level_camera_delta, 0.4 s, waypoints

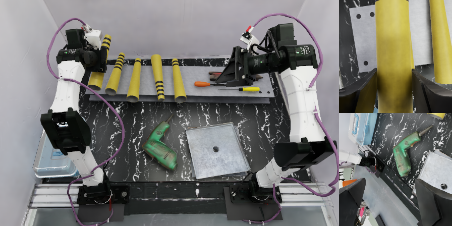R 181 576 472, -78 55 30, 62 69 36, 72. L -304 705 655, 9 70 71, 99 2 -14, 47. Camera 940, -1 86 51, 100 1 0

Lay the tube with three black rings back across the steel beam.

R500500500500500500501 L452513512485498502455
